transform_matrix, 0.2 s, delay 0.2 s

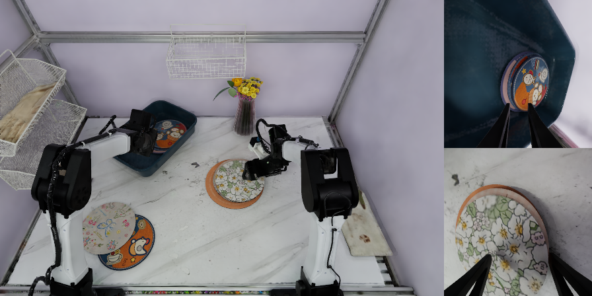R 415 -187 28, 19 44 -88, 43 -84 -33, 84. L 532 211 75, 63 5 -77, 75 -27 60, 25. Camera -129 -74 824, 64 1 -76, 0 -100 0
right matrix: 0.882 0.432 0.191 0.415 0.315 -0.839 0.443 -0.187 0.352 -0.330 -0.876 0.028; gripper: 0.084
left matrix: 0.182 0.753 0.632 0.532 0.962 -0.270 0.046 0.211 0.205 0.599 -0.774 0.075; gripper: 0.025

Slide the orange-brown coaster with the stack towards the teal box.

right matrix: 0.878 0.428 0.214 0.399 0.296 -0.837 0.460 -0.143 0.376 -0.341 -0.862 0.031
left matrix: 0.181 0.754 0.632 0.532 0.961 -0.271 0.048 0.211 0.207 0.599 -0.774 0.076
